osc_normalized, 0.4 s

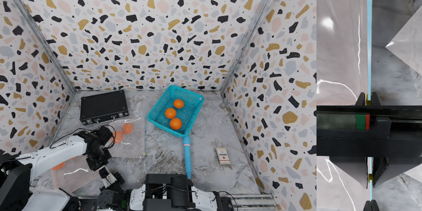R 144 182 31, 76 56 -32, 60 -80 2, 1. L 176 204 34, -9 -3 -100, 60 -80 -3, 5. Camera -57 -55 792, 64 -2 -77, -1 -100 2

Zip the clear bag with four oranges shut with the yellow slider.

[0.003, 0.002, 0.000, -0.002, 0.006, 0.009, 0.99, -0.001, -0.002, -0.004, -0.008, 0.006, -0.008, 1.00]
